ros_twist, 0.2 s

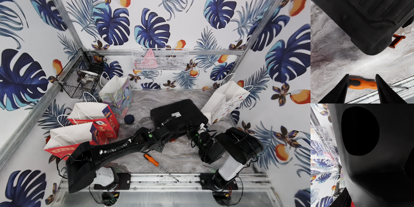R 330 -162 82, 92 35 -18, -17 -6 -98, 37. L 188 52 94, 27 -14 -95, -43 -90 1, 59. Camera -55 58 798, 63 0 -78, 0 -100 0

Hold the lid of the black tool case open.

right_twist: {linear: {x: 0.000, y: 0.000, z: 0.000}, angular: {x: 0.00, y: 0.00, z: 0.00}}
right_gripper: {position: 0.000}
left_twist: {linear: {x: -0.005, y: 0.005, z: 0.000}, angular: {x: -0.01, y: 0.00, z: 0.02}}
left_gripper: {position: 0.060}
